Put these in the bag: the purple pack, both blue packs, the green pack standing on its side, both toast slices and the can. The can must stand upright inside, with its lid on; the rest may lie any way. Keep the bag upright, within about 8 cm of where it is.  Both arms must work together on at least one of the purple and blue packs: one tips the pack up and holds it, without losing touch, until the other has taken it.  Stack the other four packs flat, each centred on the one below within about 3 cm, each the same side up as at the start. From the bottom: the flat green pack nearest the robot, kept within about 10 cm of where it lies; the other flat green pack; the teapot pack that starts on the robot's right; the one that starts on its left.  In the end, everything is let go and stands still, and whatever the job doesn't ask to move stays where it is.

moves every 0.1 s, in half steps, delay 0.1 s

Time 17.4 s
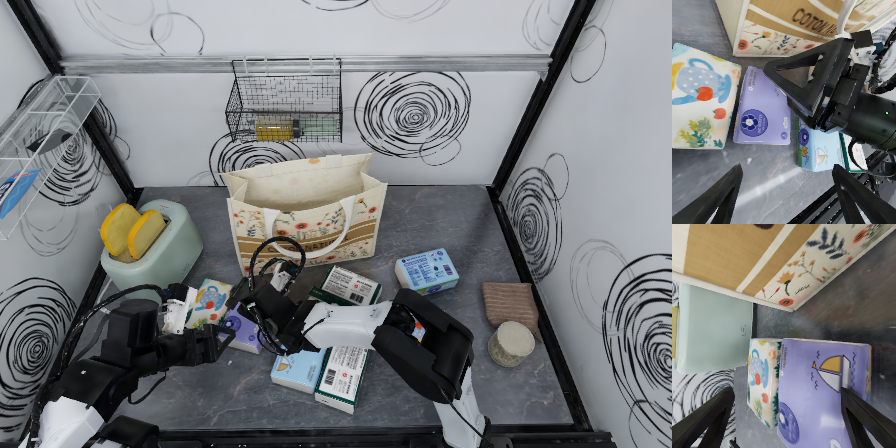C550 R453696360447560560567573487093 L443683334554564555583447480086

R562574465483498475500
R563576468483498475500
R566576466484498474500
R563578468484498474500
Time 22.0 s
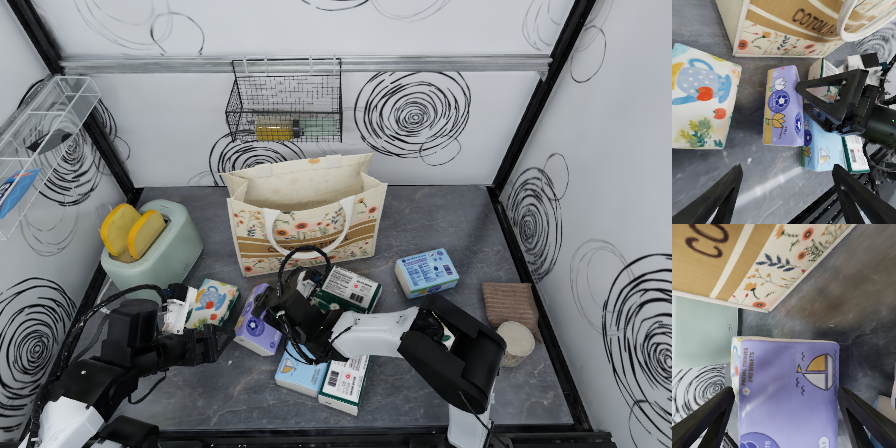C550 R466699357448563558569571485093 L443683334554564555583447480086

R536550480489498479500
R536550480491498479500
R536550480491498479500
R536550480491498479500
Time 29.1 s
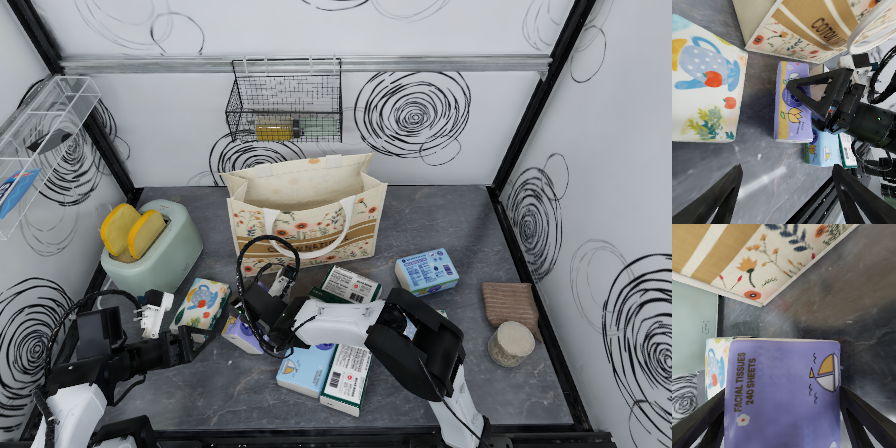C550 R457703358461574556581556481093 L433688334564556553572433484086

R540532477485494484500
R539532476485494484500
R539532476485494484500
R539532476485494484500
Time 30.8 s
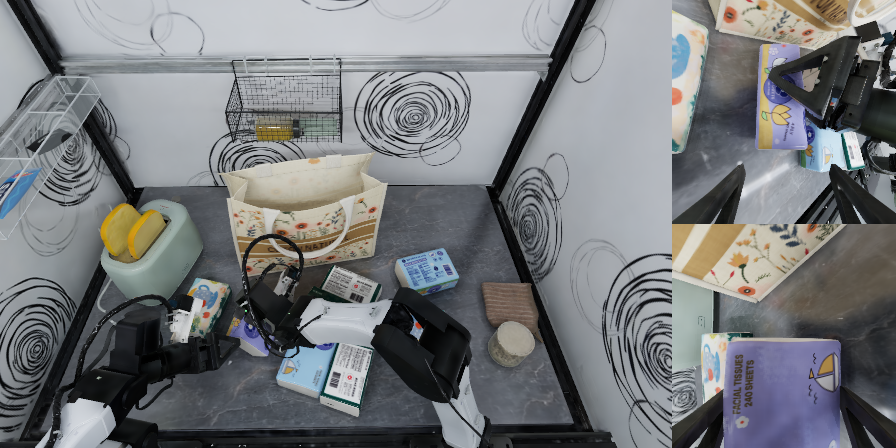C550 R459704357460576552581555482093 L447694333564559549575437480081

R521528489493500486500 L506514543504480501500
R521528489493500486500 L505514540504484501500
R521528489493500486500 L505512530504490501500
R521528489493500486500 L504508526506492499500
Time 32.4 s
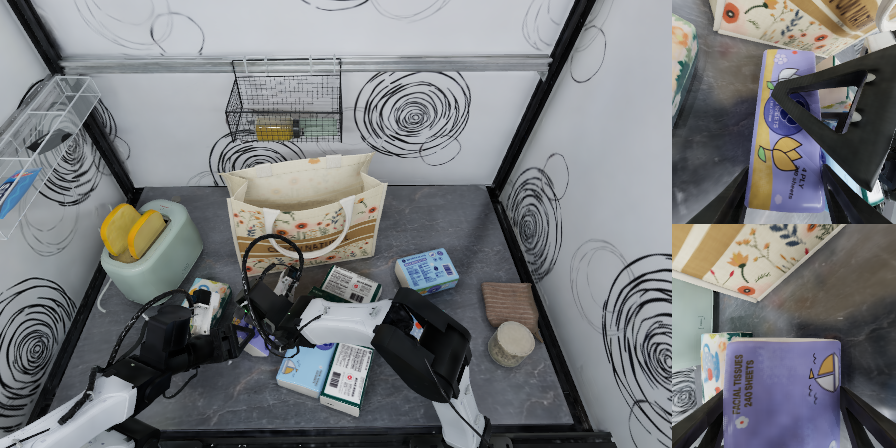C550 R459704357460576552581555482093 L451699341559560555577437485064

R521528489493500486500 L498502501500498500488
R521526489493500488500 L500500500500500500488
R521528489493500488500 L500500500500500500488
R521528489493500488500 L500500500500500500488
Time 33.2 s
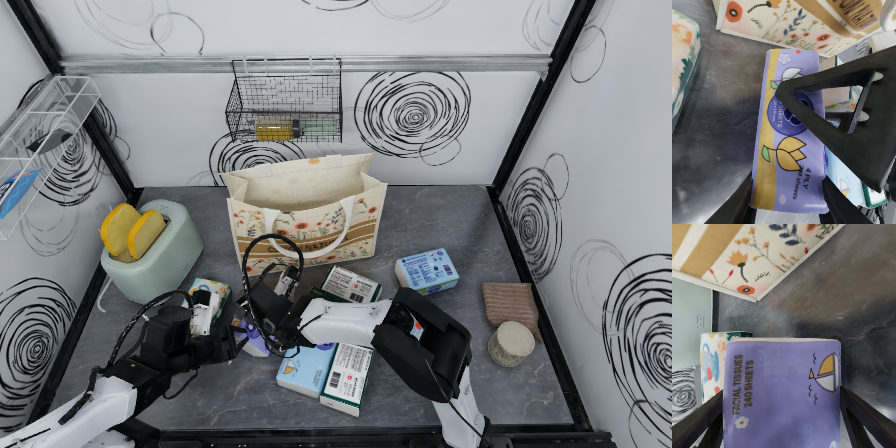C550 R460704357460576552582555482093 L451700341558560555577438486049

R521526491495500488500 L500500500500500500504
R521526491495500488500
R521526491495502488500
R521526491495500488500
R521526491495502488500
R521526491495502488500
R521526491495502488500
R520508486496500491500
R518492484497500495500
R520472478499500498500
R518454477500500500500
R527436472 L493502504
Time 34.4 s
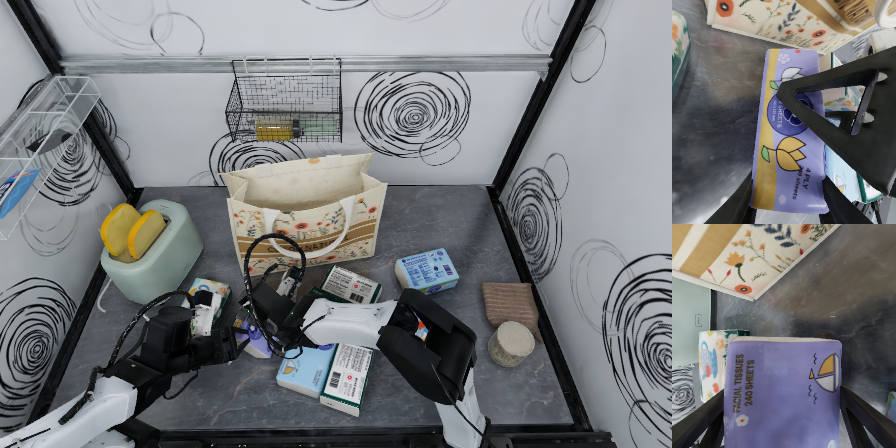C550 R462702355461577550582553481093 L452699340561559553575436484049

R535422467 L490502506501494502500
R533420467 L490502506501494502500
R536418471504504507500 L492502506
R539416474506504510500 L493502504
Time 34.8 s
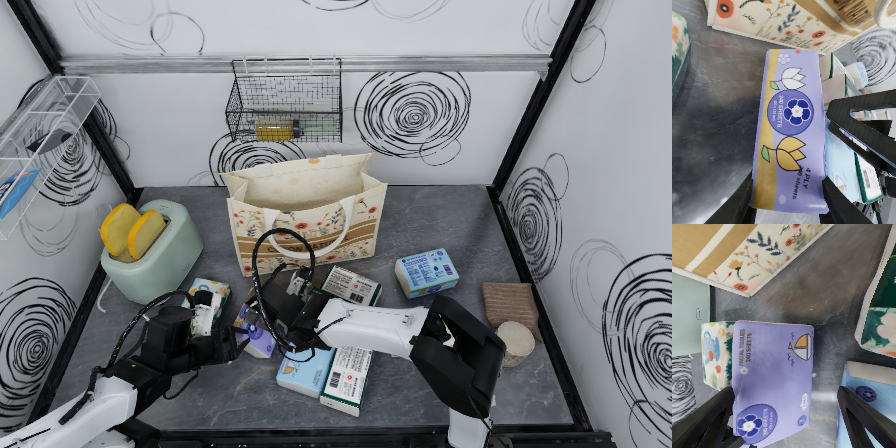C550 R470696349465580548585549481093 L452699341560559554576437485049

R528410484511504515500
R530408503508514518500 L499492494
R539418519506522518500 L500480492
R553430529501530515500 L500468492
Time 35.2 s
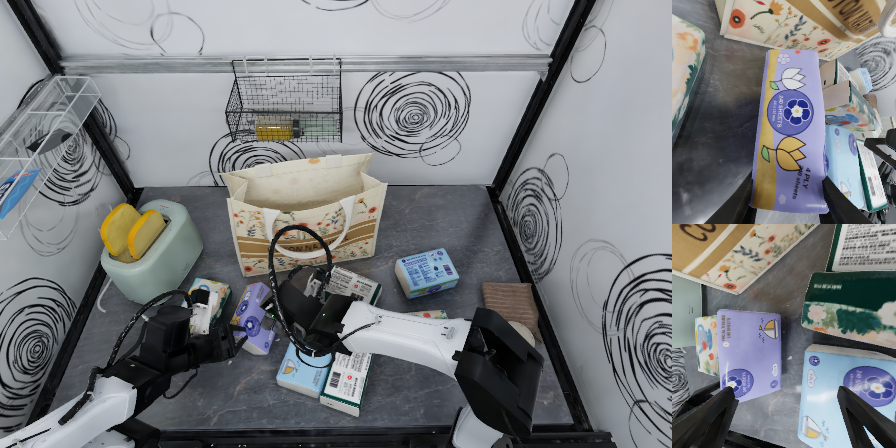C550 R480690344468583546587545479093 L450699341557559556577438487049

R563442539499532512500 L499440496498506500500
R561448545499532512500 L499414498500508498500
R559452547501532513500 L500394500503508497500
R530456538505522515500 L506418493503512497500
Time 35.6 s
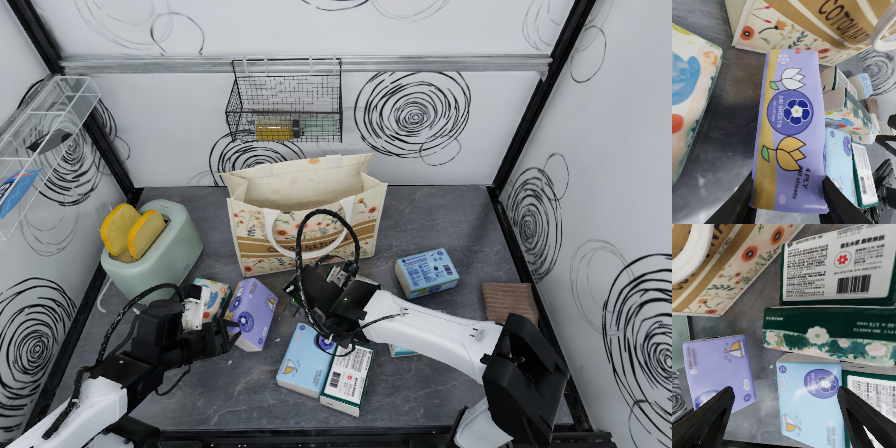C550 R494687347478587545584540464093 L447692342554561558579439490049

R530458540505522515500 L514434485504518501500
R535458545505522515500 L519442482506524508500
R549458555505526515500 L522426485514526511500
R528456548510520517500 L523428491515524506500
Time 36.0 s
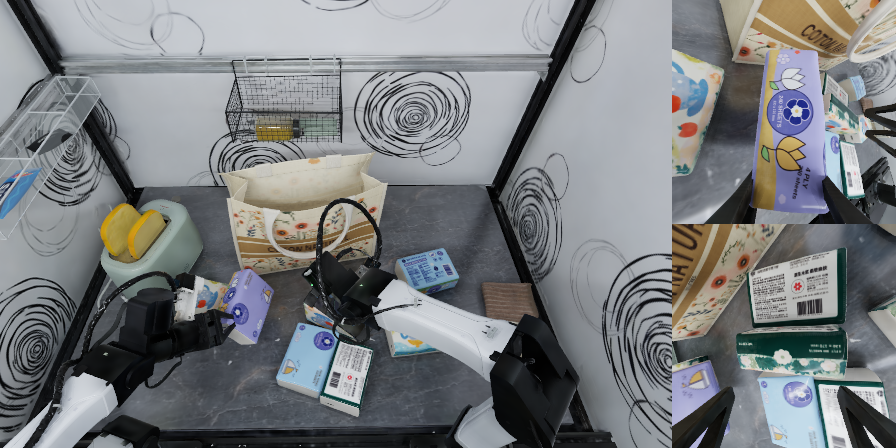C550 R506688351487591540580534450093 L446683342554563557581443487049

R526456547511520515500 L525428489519526508500
R531460551509520512500 L527430488520528511500
R548462559507524512500 L531418489523530514500
R530458556514518511500 L529430492522526509500
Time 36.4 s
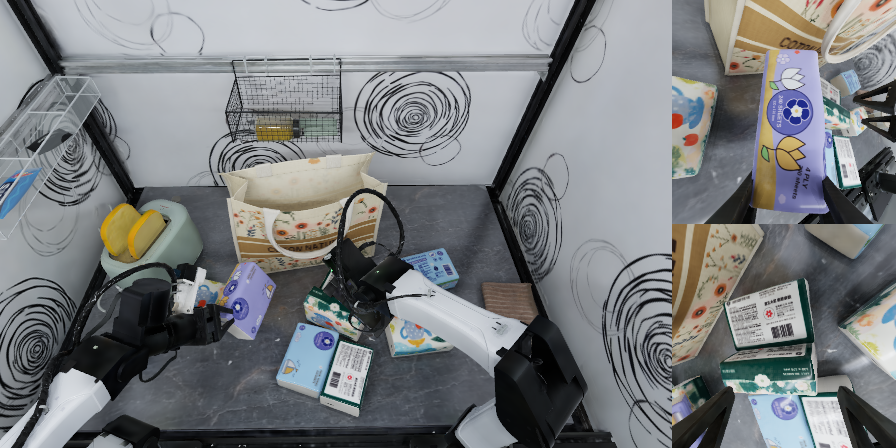C550 R517688354493593536574529439093 L448674341555562556583449476049

R526456555514516511500 L529432492522526511500
R529456560514516510500 L529432490521526515500
R547458571514522510500 L533416491525528516500
R529456567518516510500 L528428494520524511500
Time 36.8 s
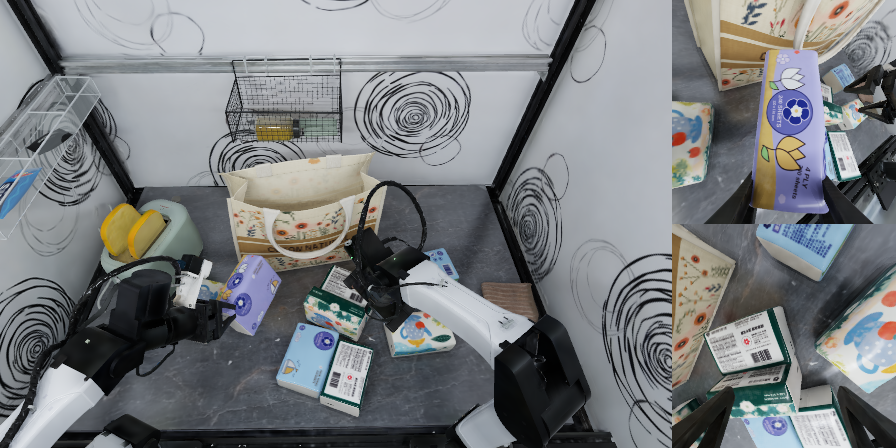C550 R525689357498594533569525432093 L451668341555562556584457466049

R528460566517514508500 L526430496520524511500
R533464569515516506500 L528432494520524513500
R548466577513520505500 L535418492525528516500
R533466569515516506500 L530432493522524509500
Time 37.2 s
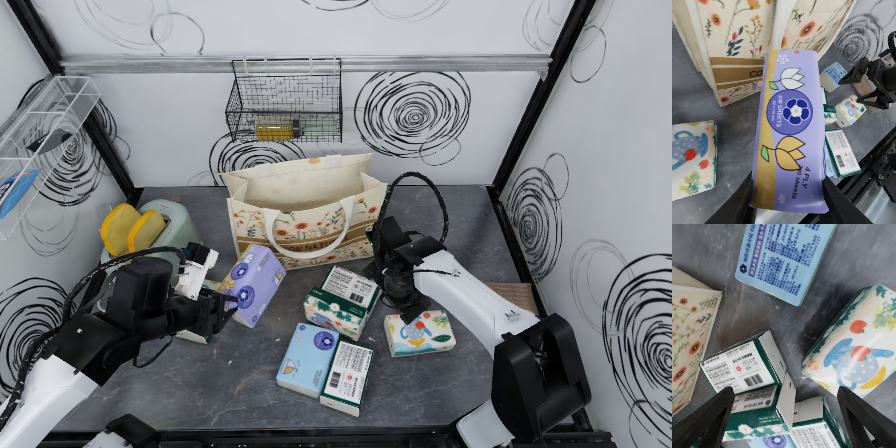C550 R537689361503596529560521423093 L454658341555562556583468454049

R533468567516514504500 L526430494522524511500
R541470571516516504500 L528430496522524513500
R555472579514520501500 L534416496525528516500
R543470572516516502500 L530430495520524509500
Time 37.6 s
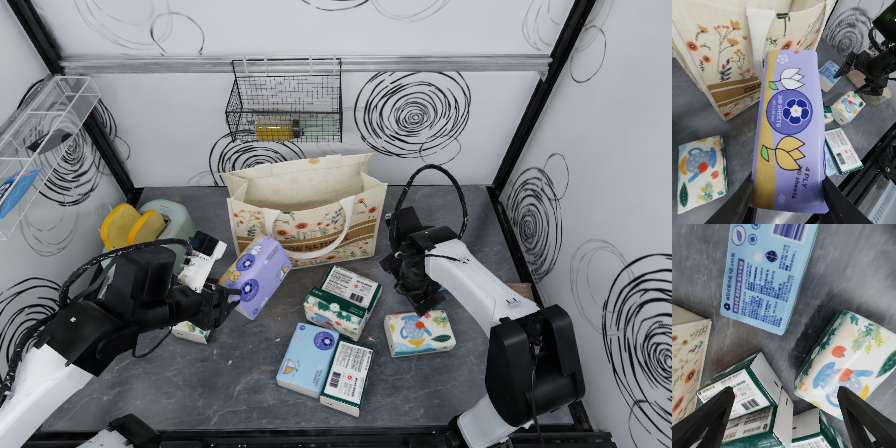C550 R546690365506597524552517416093 L457650342554561557581480445049

R541474571516514500500 L528434494522522511500
R547478571515516499500 L528434496522524513500
R562482578513522497500 L535422500525526516500
R548478573517518498500 L527434498520522509500
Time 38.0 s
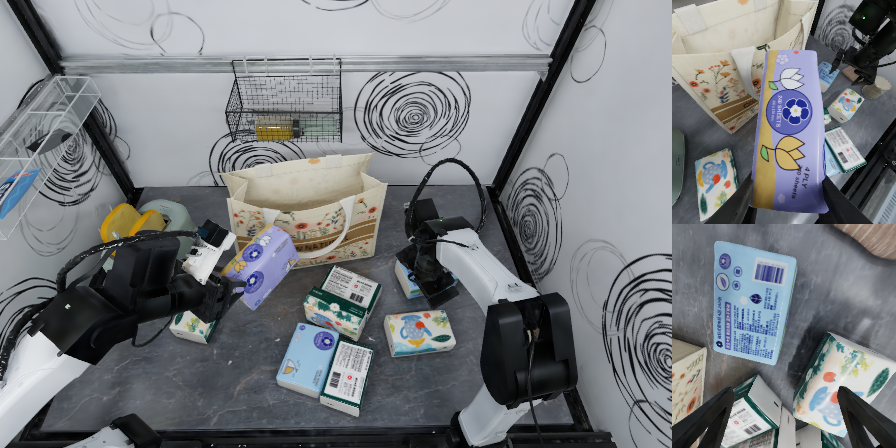C550 R554691368509598519545513412093 L459644343554561558578489438049

R545490570515518497500 L528434503522522511500
R549502569514522495500 L527434506523522516500
R554510575510524494500 L534424512527524517500
R544500568514520493500 L535418525530526521500
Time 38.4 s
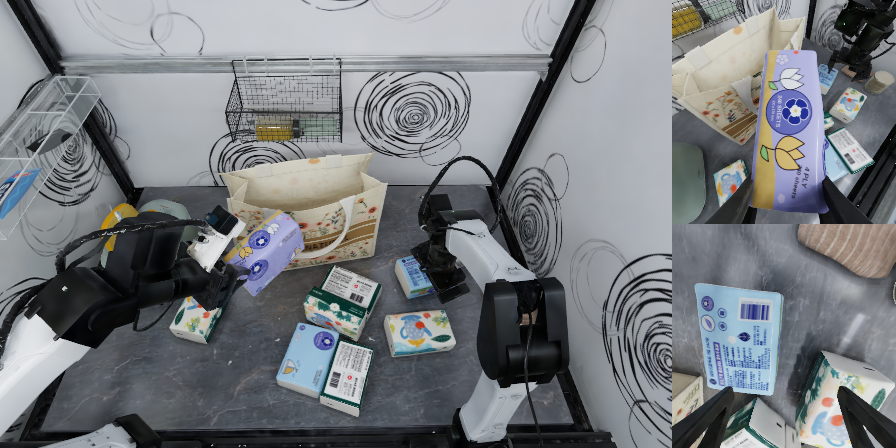C550 R562695371511599512537507407093 L462636345553561559574502433049

R523482561520512494500 L535418535533526524500
R509468556524508493500 L530434530528522521500
R507466555526506494500 L529444536527522523500
R507466555526506494500 L527446543528522527500
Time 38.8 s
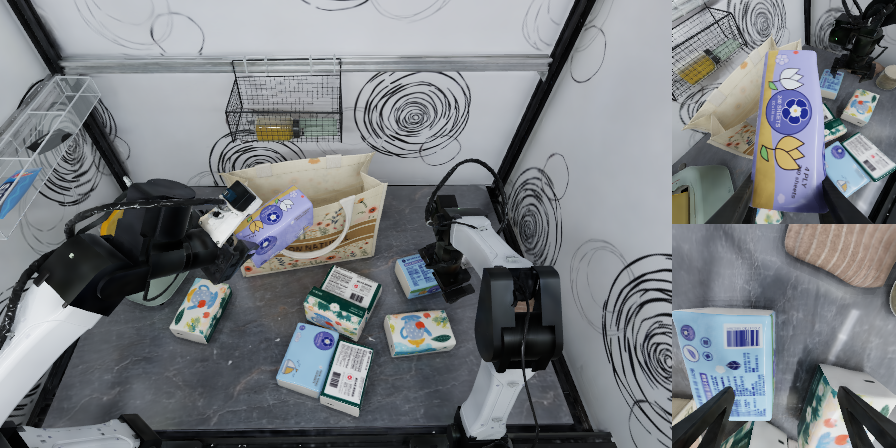C550 R566699372512599508532504405093 L465627352550559563567519428049

R507468555526506494500 L527446541526520522500
R506470551524506493500 L527448550527518525500
R503480538517504496500 L524452555528518529500
R501488523511502496500 L521454550525516524500
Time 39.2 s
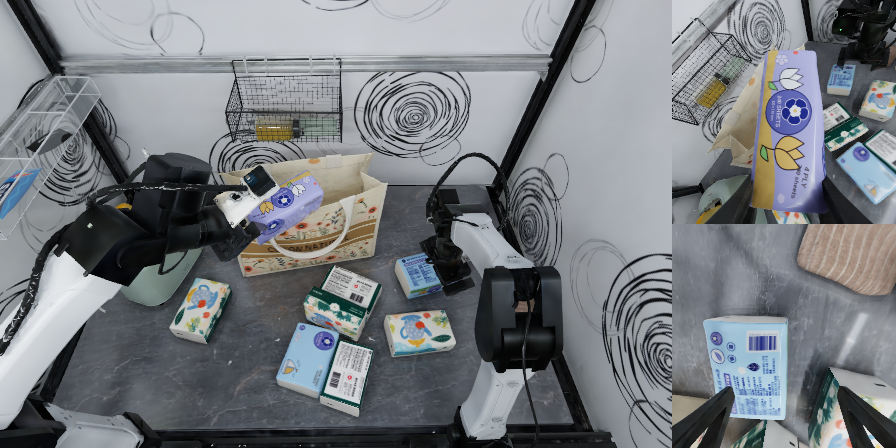C550 R567695378515598516530511405093 L469621362546559566557538427048

R498494510 L521460558527516525500
R498498501 L520464564526516529500
L520464556525514524500
L522468563527514527500
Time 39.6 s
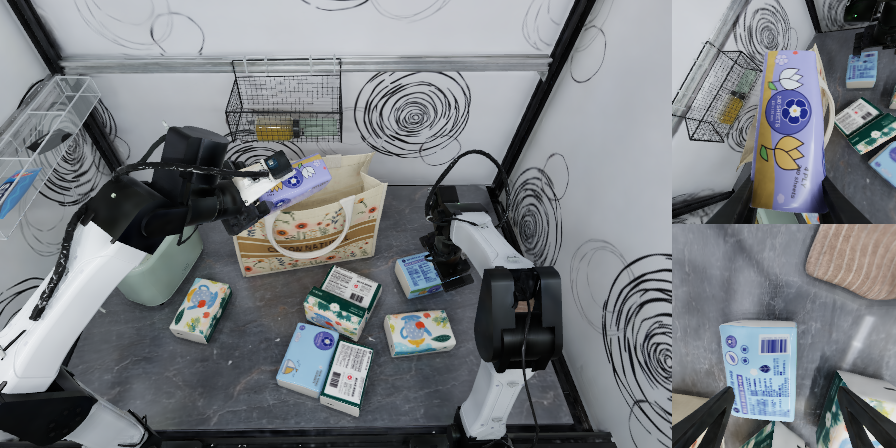C550 R567695379516597518529513405093 L472617373540558571546554430048

L522474565526516531500
L519470558523514524500
L518476556523514526500
L516484545519514525500
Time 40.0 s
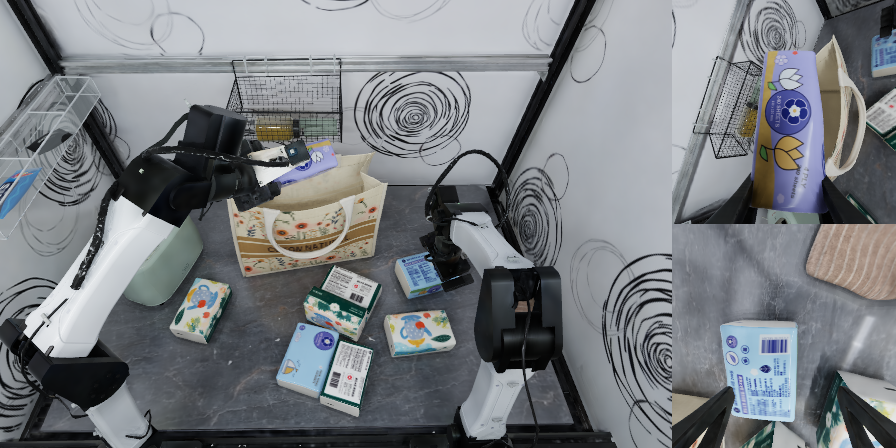C550 R567695379516597518529513405093 L473617383535557574536565433048

L517480543519514523500
L516482537516512518500
L516488528514510518500
L515490522513510515500
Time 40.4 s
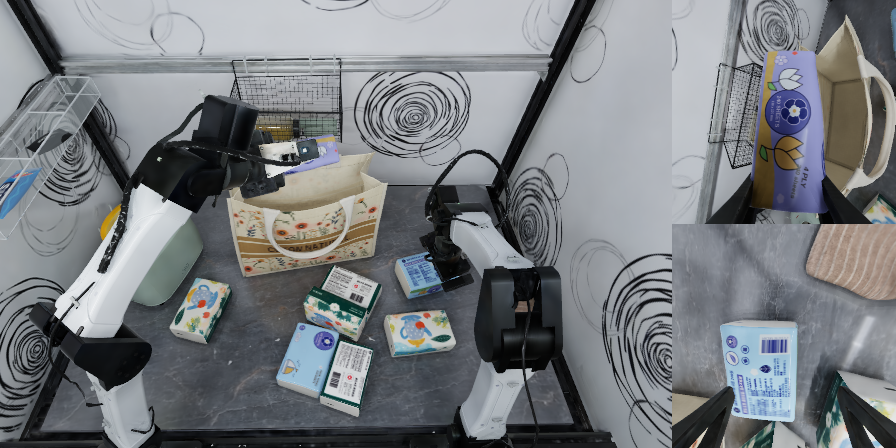C550 R567695379516597518529513405093 L474617390530556577523574437048

L514488518511510513500
L517488516510510511500
L519488517510510509500
L517490514508510508500
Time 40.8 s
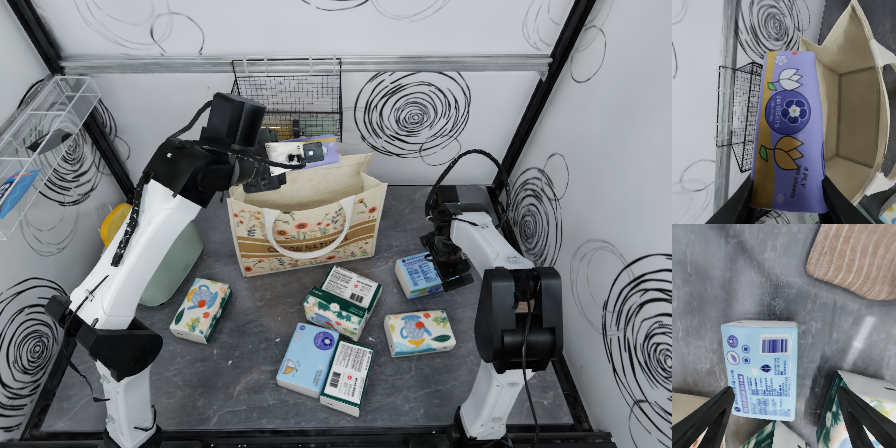C550 R567695379516597518529513405093 L475617393527556579516578439048

L517492514508508508500
L518488510507508504500
L515486506506508501500
L516486500505508497500
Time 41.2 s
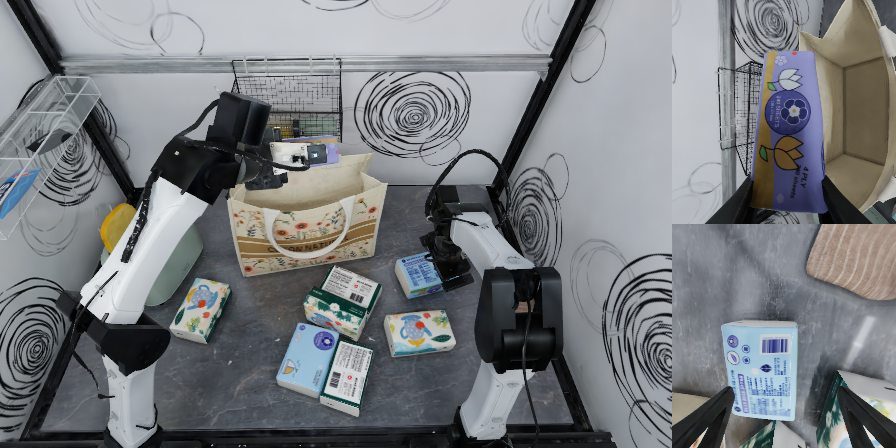C550 R567695379516597518529513405093 L475618396524556579511580441048

L516484500505508495500
L517484498505506495500
L517486498505506495500
L515486499503506495500
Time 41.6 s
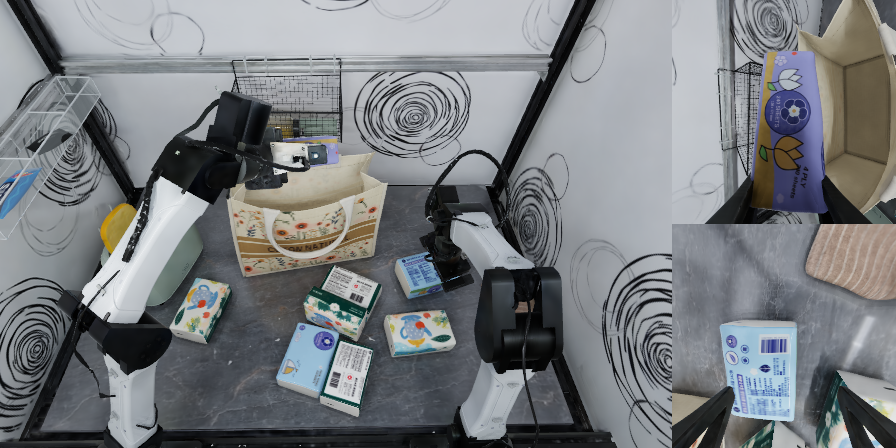C550 R567695379516597518529513405093 L475618396524556580510580441048

L515486499503506495500
L513486499503504495500
L511494498
L506498501
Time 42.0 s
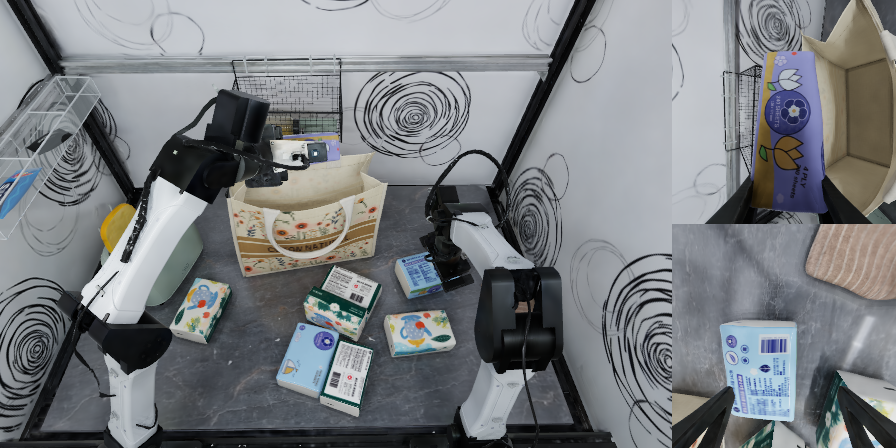C550 R567695379516597518529513405093 L475616396526554580511581442048

L504502501
hold
hold
L500504500
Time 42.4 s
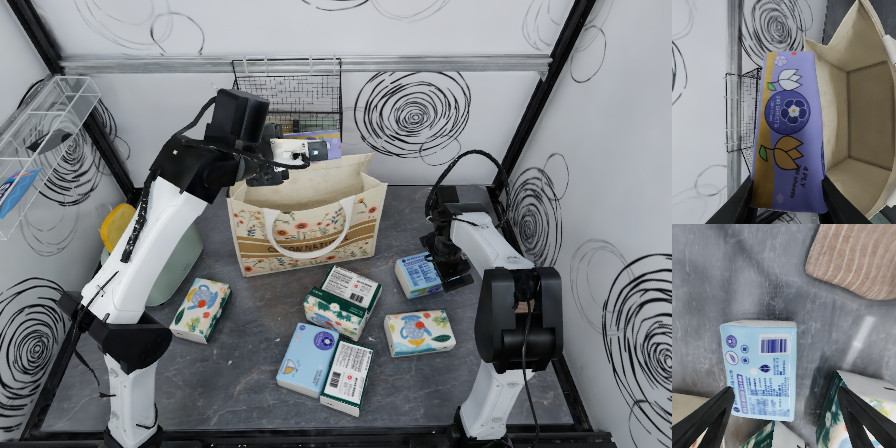C550 R567695379516597518529513405093 L476616396527553581511581443048

L500506500
L500506500
L500504500
hold
hold
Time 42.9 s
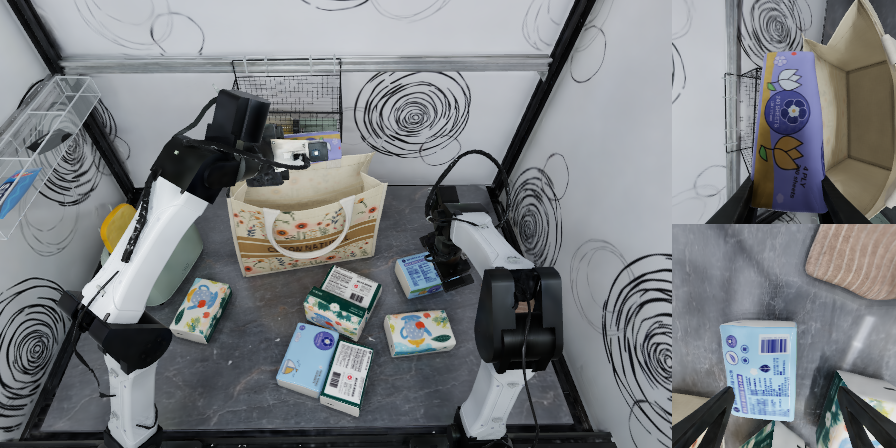C550 R567695379516597518529513405093 L476616396527553580511581443048

hold
R500500500500500502494
R500500500500500502494
R500500500500500502489
R500500502500500500492
R500500502500500500495
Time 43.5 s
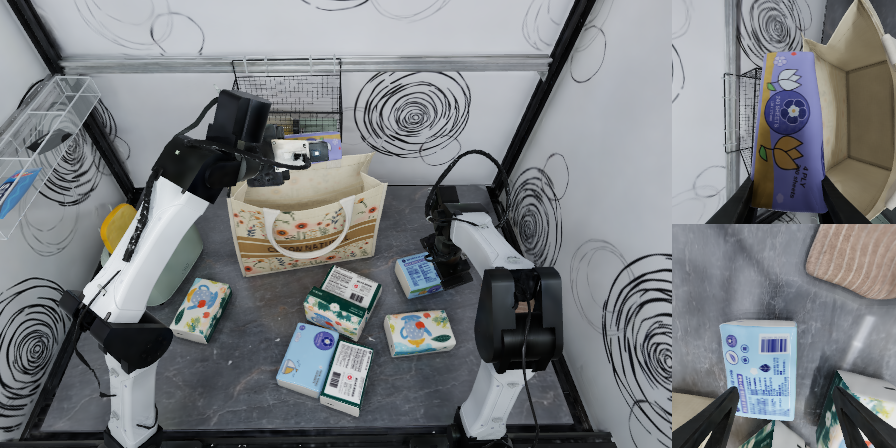C550 R567695379516597518529513405083 L476617396527553580511581442048

hold
hold
hold
R500498502502500500494 L492522490486504497500
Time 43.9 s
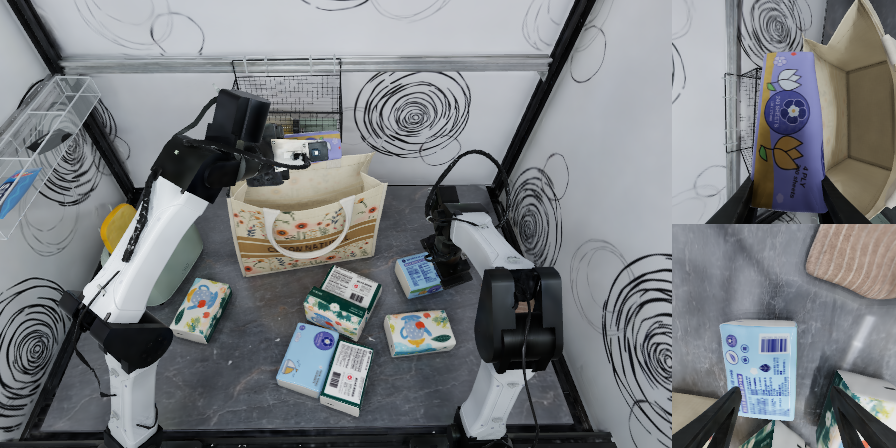C550 R567695379516597518529513405080 L476616396527553580511581442048

R500498502502500500494 L485542484473510492500
R500498502500500500488 L482564488462516487500
R500500500500500500488 L479582495454516485500
R500500500500500500488 L486590507455520483500
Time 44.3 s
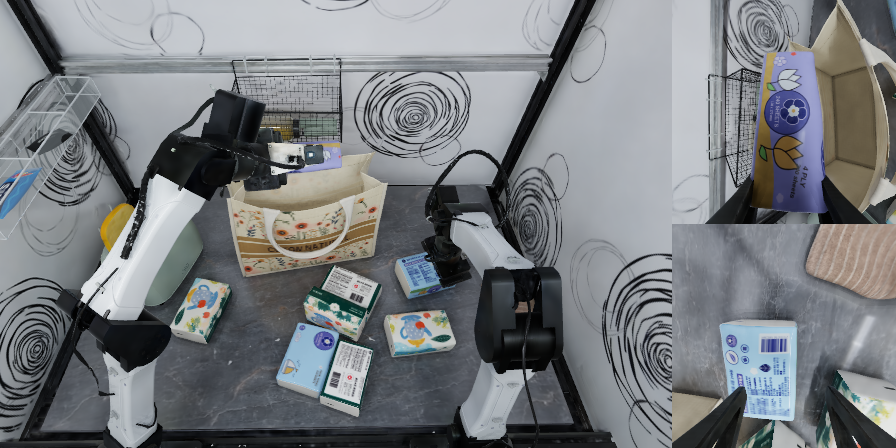C550 R567695379516597518529513405068 L475621395533561573512574433048

R500500502500500500488 L502598517455524481500
R500500500500500500488 L513588515464522485500
R500500500500500500488 L518588519467522484500
R500500502500500500488 L520578521472522481500
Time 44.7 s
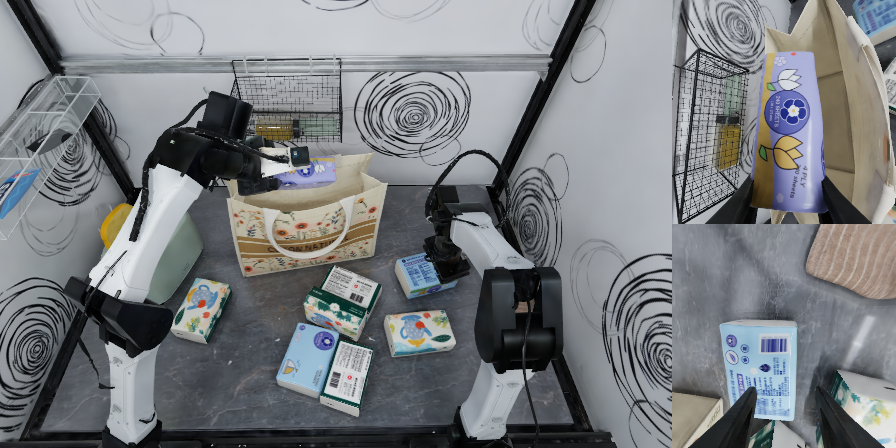C550 R567695379516597518529513405048 L473635399543571556512557419048

R500500500500500500488 L516566520476522482500
R500500500500500500488 L516576526477518484500
R500500500500500500488 L520576527478516487500
R500500500500500500488 L521564524482514488500
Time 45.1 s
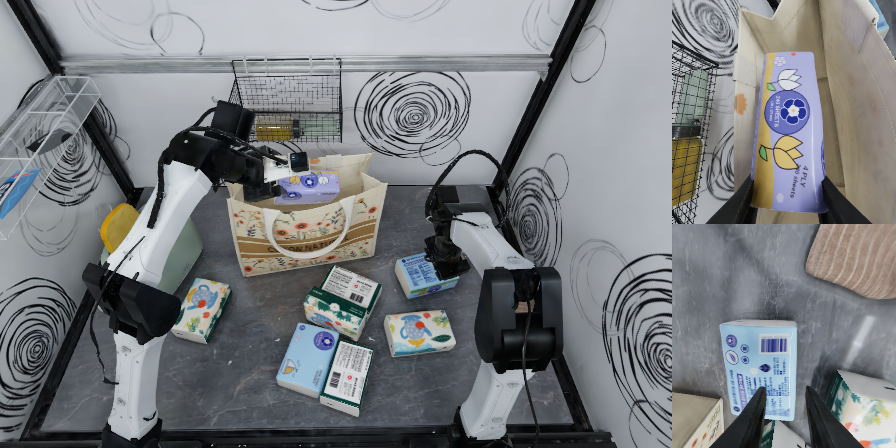C550 R567695379516597518529513405033 L475646403551574544511545412048

R500500500500500500492 L518568521483508494500
L512572517484500500500
L507568514485498503500
L505574514488492507500
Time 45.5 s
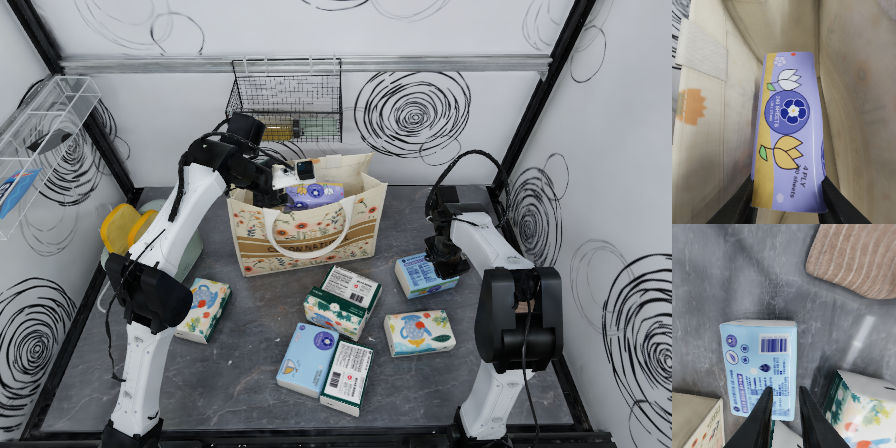C550 R567695379516597518529513405023 L477658407552577536510537407048

L503586515489490514500
L498590516490488516500
L514590518492488517500
L523590518494488517500
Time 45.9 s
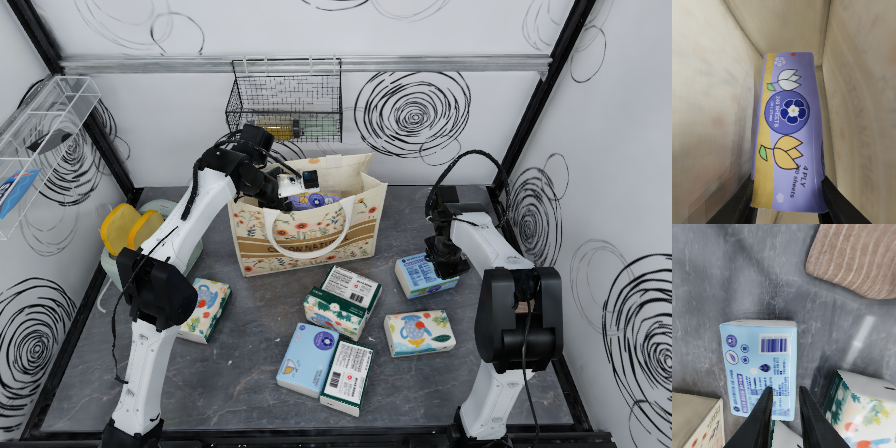C550 R567695379516597518529513405023 L477669409546582535513532406048

L526586519496488516500
L518564512497490512500
L513550513500492508500
L511540513501492506500
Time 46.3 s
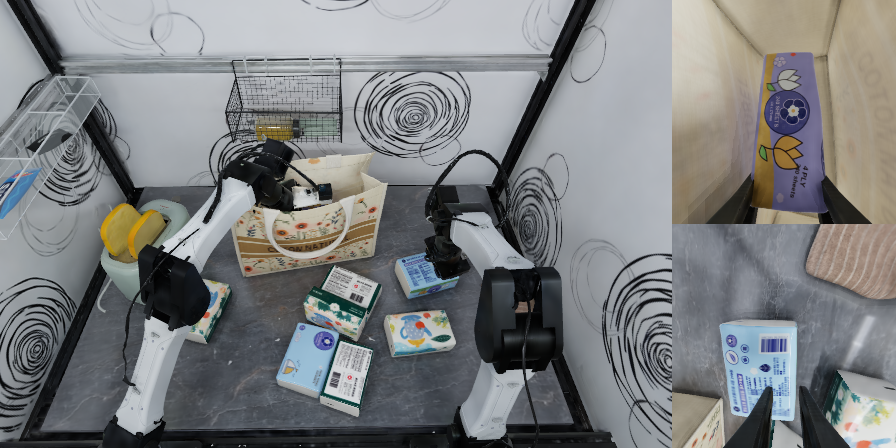C550 R567695379516597518529513405023 L482679411539585535515532406048

L514542511499494506500
L515546508496496507500
L515540506499496506500
L511526505
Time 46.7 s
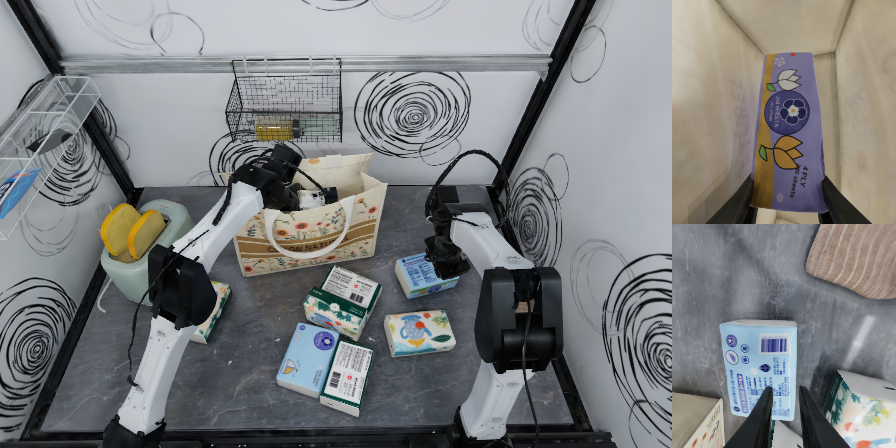C550 R567695379516597518529513405023 L485686413536586536517532407048

L509516504501498504500
L509520504
L509526504499498506500
L506526499497498505500
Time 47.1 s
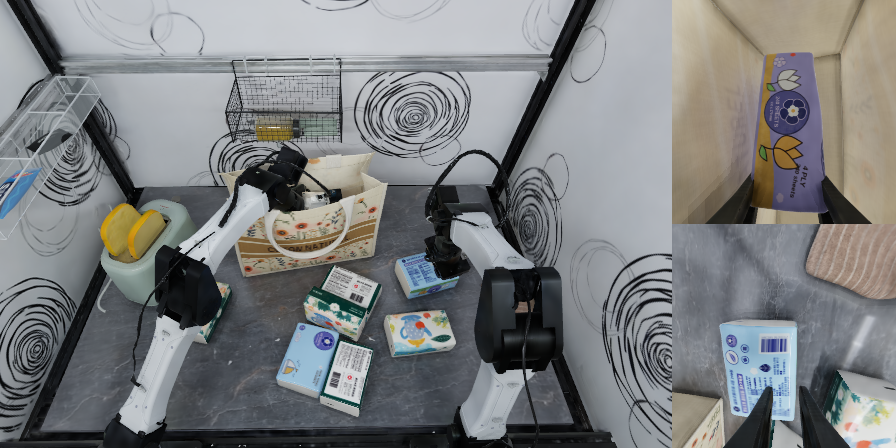C550 R567695379516597518529513405023 L486686414535586538518534408048

L500520498
L499512496
L497510495
L497510497
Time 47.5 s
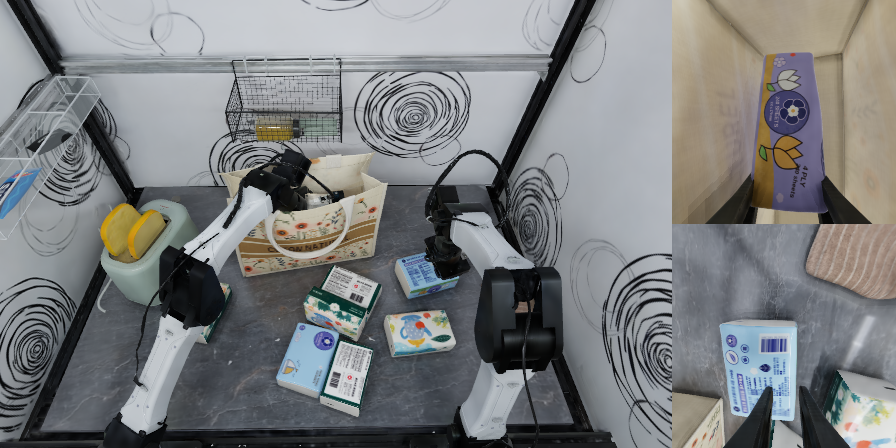C550 R567695379516597518529513405023 L487688414534586538518534408047

L497510497
L497510495
L496510493
L497510493
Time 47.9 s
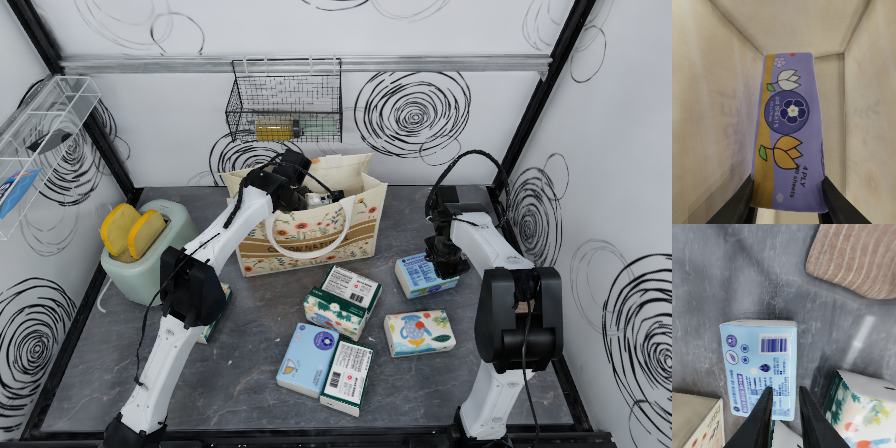C550 R567695379516597518529513405023 L487688414533586538518534408047

L497510493
L497508495
L497508495
L497508495
L499508498
L499506498
L499504498
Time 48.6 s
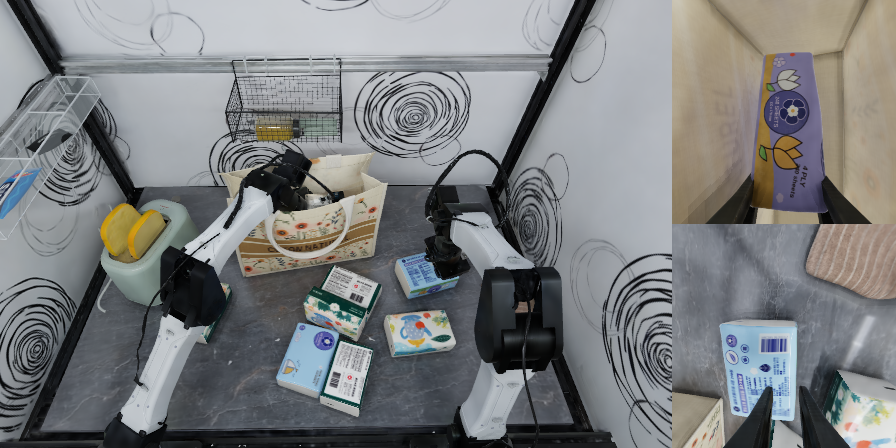C550 R567695379516597518529513405023 L487688414533587538518533407047

L499504498
L499504498
L499504498
L499504498498500500504
hold
L499502498498500500519
L499502498498500500519
L500498500500500500513
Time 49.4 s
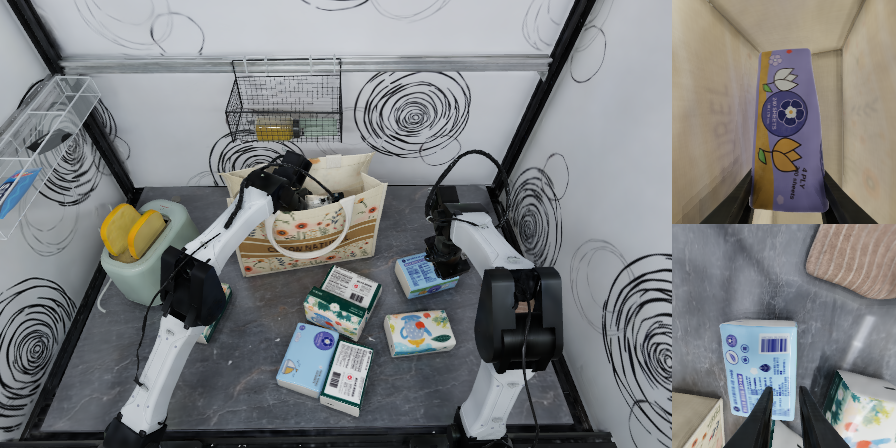C550 R567695379516597518529513405023 L487690413532588536518532407065

L503492505
L503492505
L503492505
L490474500503502497500
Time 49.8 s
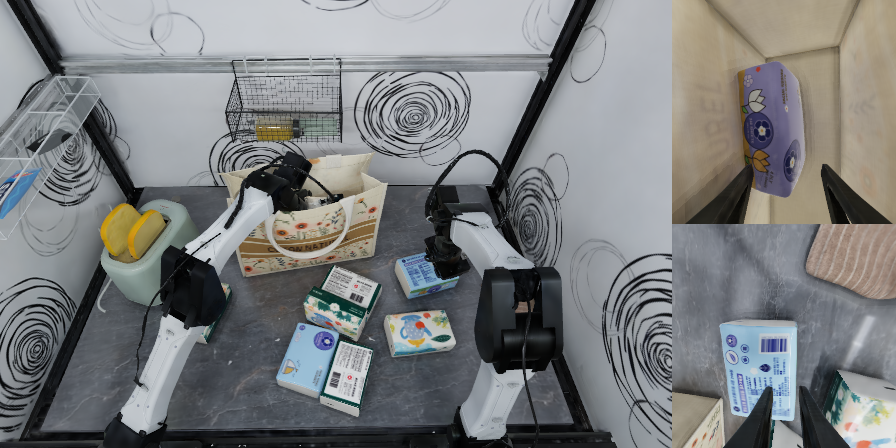C550 R567695379516597518529513405023 L487690413532588536518532407065

L475456494504504493500
L464436487502508490500
L454406487505508487500
L451360488511512478500
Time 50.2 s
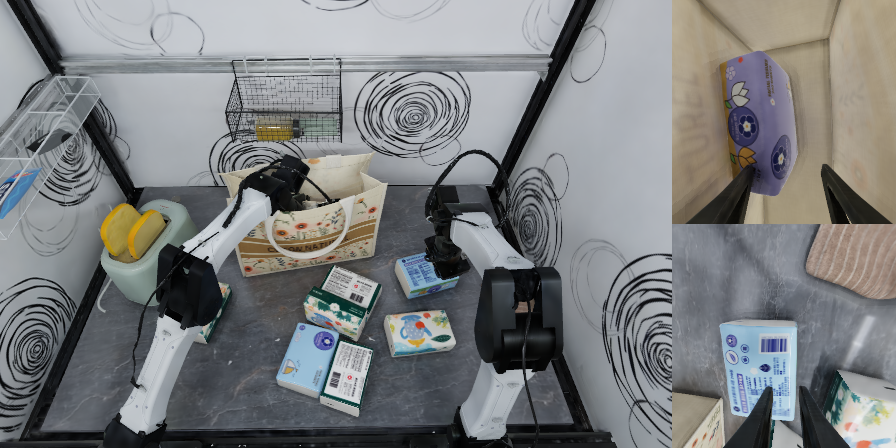C550 R567695379516597518529513405023 L483689411534588532515528405065

L453340474512516474500
L471330466515522471500
L486326462518526467500
L494328457525524473500
